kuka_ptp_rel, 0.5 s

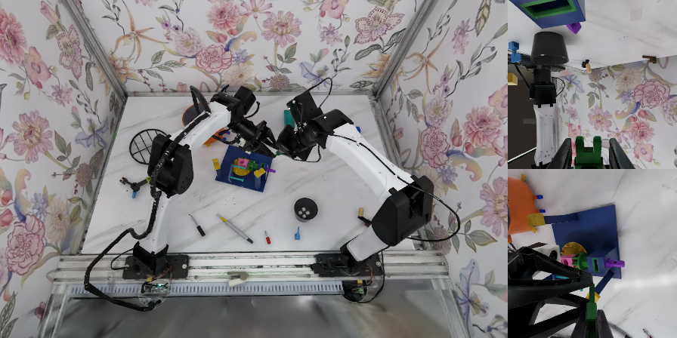R joints 29 90 83 -57 -11 59, 311 -93 201, 28 38 -88, -39 -79 -46, 7. L joints -32 131 120 -68 59 -97, 327 -70 175, -37 -78 -51, 88 -47 7, 31. Camera -159 4 903, 50 -1 -87, -1 -100 0

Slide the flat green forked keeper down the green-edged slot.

R: PTP_REL {A1 -0.16, A2 -0.01, A3 -0.13, A4 0.10, A5 -0.07, A6 -0.18}
R: GRIP(0.0)
L: PTP_REL {A1 1.59, A2 0.92, A3 3.39, A4 -5.03, A5 0.25, A6 3.08}
L: GRIP(29.9)
